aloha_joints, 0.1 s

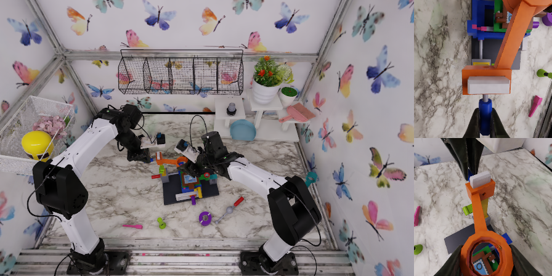R joints 34 94 63 -10 -31 -24, 318 14 185, 26 80 -55, 95 -31 0, 50. L joints -16 106 101 -79 18 60, 333 159 189, 0 -31 -95, -97 -22 7, 13. Camera -125 -75 881, 63 -1 -77, 0 -100 1
[-0.276, 1.858, 1.759, -1.378, 0.309, 1.039, 0.14, 0.597, 1.634, 1.105, -0.169, -0.534, -0.416, 0.52]

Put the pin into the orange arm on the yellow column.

[-0.299, 1.860, 1.758, -1.313, 0.380, 1.038, 0.00, 0.610, 1.637, 1.106, -0.155, -0.568, -0.427, 0.08]
